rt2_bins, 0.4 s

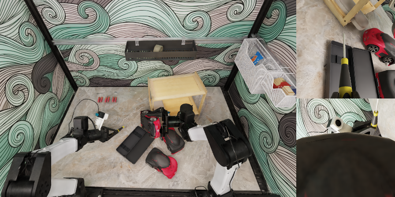R 298 -16 194, -3 100 -2, -45 -4 -89, 84. L 289 174 113, 44 -78 -45, -50 -63 59, 15. Camera -128 -43 859, 66 5 -75, 3 -100 -4

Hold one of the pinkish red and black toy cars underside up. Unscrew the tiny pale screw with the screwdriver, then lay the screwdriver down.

0 128 128 128 128 128 128 66 148 129 97 174 91 114 255
